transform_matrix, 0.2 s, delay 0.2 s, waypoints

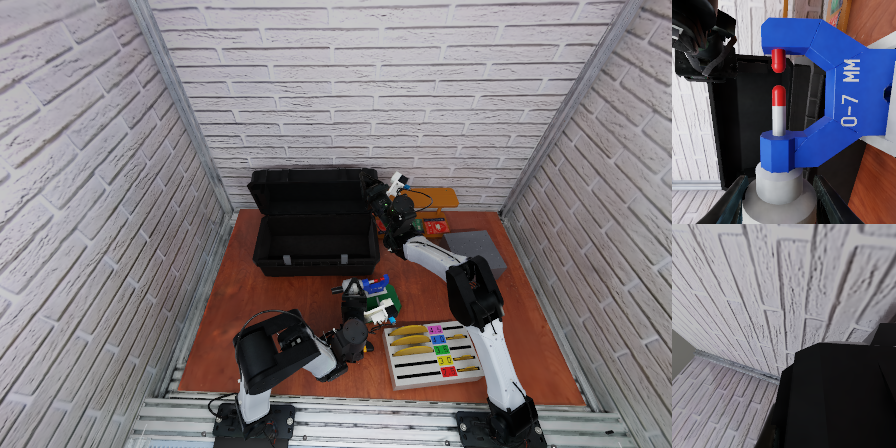R 610 28 311, 81 50 30, 33 3 -94, 7. L 313 52 149, 100 -4 -3, -4 -4 -100, 46. Camera -91 82 894, 65 3 -76, 3 -100 -2
right matrix: 0.482 0.328 0.812 0.610 -0.865 0.028 0.502 0.028 0.142 -0.944 0.297 0.311; gripper: 0.007
left matrix: -0.043 -0.035 0.998 0.313 -0.998 -0.042 -0.044 0.052 0.044 -0.998 -0.033 0.149; gripper: 0.046

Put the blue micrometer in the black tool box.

right matrix: 0.486 0.320 0.813 0.609 -0.862 0.024 0.506 0.028 0.142 -0.947 0.288 0.311; gripper: 0.006
left matrix: -0.048 0.040 0.998 0.316 -0.980 -0.193 -0.040 0.048 0.191 -0.980 0.049 0.201; gripper: 0.000
